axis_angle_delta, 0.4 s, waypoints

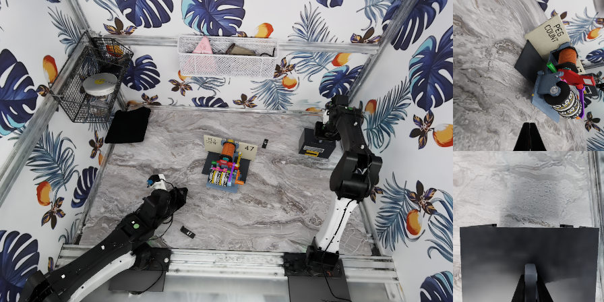R 493 -392 133, 33 -6 -94, -18 -98 0, 10. L 224 169 121, 78 -38 -49, 16 -63 76, 0. Camera -144 17 936, 56 0 -83, 3 -100 2

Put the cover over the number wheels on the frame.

right position: -12.5 10.8 1.8; rotation: 0.07 -0.45 -0.89 3.0; gripper: 0.0
left position: 0.0 0.0 0.0; rotation: -0.35 0.04 0.93 0.1
